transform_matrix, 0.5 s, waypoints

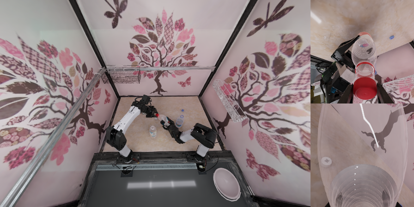R 313 -43 105, 93 31 -21, 37 -69 63, 59. L 297 54 228, 9 -65 -75, 93 -22 30, 31. Camera -126 63 894, 64 0 -77, -1 -100 -1
right matrix: -0.050 0.366 0.929 0.313 0.659 -0.687 0.306 -0.043 0.750 0.628 -0.207 0.105; gripper: 0.059
left matrix: 0.365 0.927 0.088 0.297 0.724 -0.224 -0.652 0.054 -0.585 0.302 -0.753 0.228; gripper: 0.031

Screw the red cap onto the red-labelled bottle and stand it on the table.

right matrix: -0.047 0.364 0.930 0.314 0.665 -0.683 0.302 -0.044 0.745 0.633 -0.210 0.104; gripper: 0.048
left matrix: 0.578 0.811 0.092 0.301 0.664 -0.402 -0.630 0.048 -0.474 0.425 -0.771 0.200; gripper: 0.026
